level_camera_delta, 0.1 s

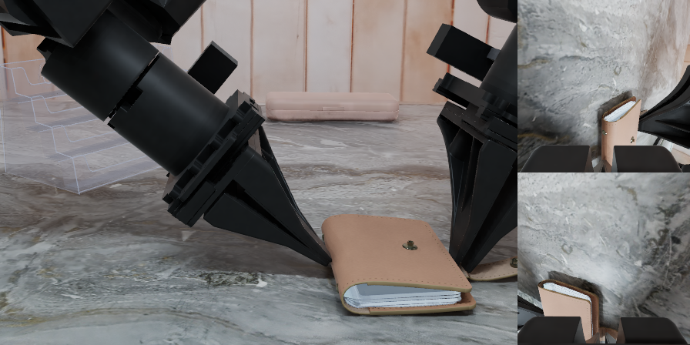R 131 170 395, -44 90 -3, 90 44 1, 6. L 34 168 390, 77 64 2, 63 -77 3, 0. Camera 187, 0 29 96, 100 0 0

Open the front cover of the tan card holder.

R491497501501498511508 L500500500500500500500
